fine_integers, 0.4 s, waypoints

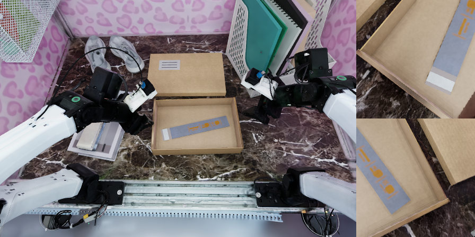R 249 -190 162, 37 59 -72, 91 -40 14, 89. L 215 140 132, 35 -47 -81, -79 -61 1, 67. Camera -119 1 713, 49 5 -87, 2 -100 -4
24939,-19004,16182,-21905,-15131,-9955,8855,21496,13984,13186,24698,-12080,7941,6741

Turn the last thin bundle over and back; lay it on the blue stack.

24945,-19008,16164,-21915,-15118,-9943,8888,22201,2929,13559,20966,-16370,6914,6828
